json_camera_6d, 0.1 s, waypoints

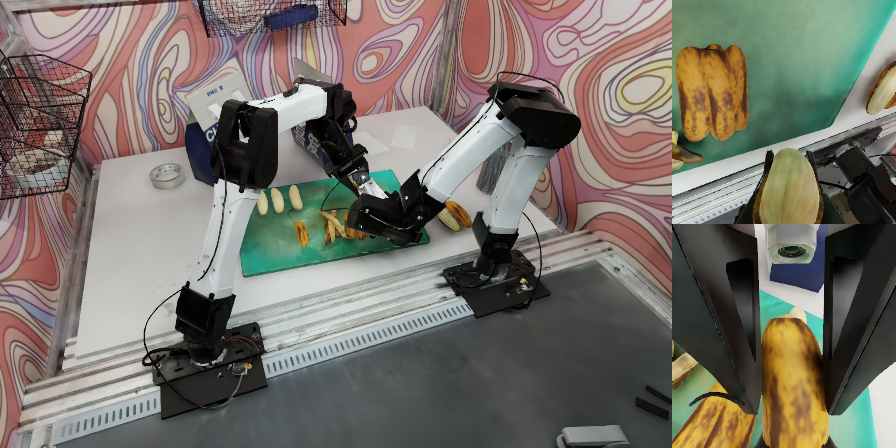R 86 -47 981, -21 -33 92, 84 -55 0, 24. L 61 -81 970, 51 75 41, 83 -56 -1, 31. Camera 709, -1 -74 -67
{"right": {"position": [0.086, -0.047, 0.981], "rotation": [-0.504, -0.772, -0.388, 0.838, -0.546, -0.002], "gripper": 0.024}, "left": {"position": [0.061, -0.081, 0.970], "rotation": [-0.220, -0.347, 0.912, 0.830, -0.558, -0.013], "gripper": 0.031}}

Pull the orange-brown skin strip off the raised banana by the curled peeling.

{"right": {"position": [0.086, -0.047, 0.980], "rotation": [-0.500, -0.777, -0.384, 0.841, -0.541, -0.001], "gripper": 0.023}, "left": {"position": [0.060, -0.084, 0.967], "rotation": [-0.268, -0.407, 0.873, 0.827, -0.562, -0.008], "gripper": 0.031}}
